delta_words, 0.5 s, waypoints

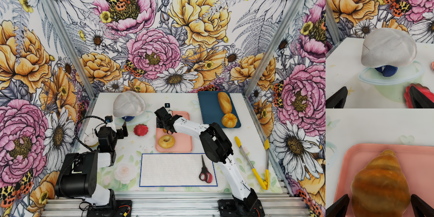R 24 851 612, -1 74 67, 100 -1 2, 92. L -269 766 528, -1 27 96, 100 -6 3, 93. Camera 886, -1 76 65, 100 1 0

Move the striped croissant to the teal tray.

R down 7 away 12 tipaway 1 ccw 1 open 1 L right 0 open 1
